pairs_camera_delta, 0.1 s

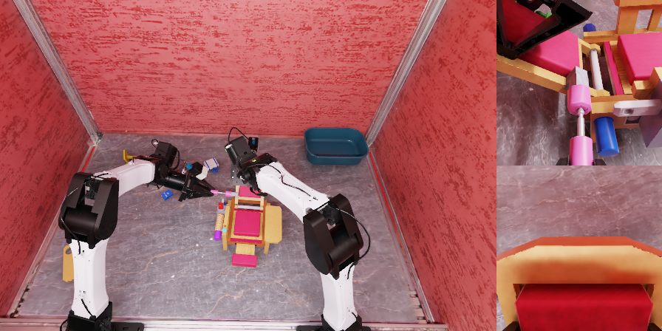R 9 35 930, 2 7 100, 100 7 -2, 70. L -124 85 927, 91 32 26, -11 79 -60, 13. Camera 872, 2 -63 -78

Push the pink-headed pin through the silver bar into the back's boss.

R: position x=-1 y=-2 z=-1 rotation rx=+0.4 ry=-0.7 rz=+0.7 grip=-11 | L: position x=-7 y=-1 z=+1 rotation rx=-2.0 ry=-1.6 rz=-1.9 grip=-13
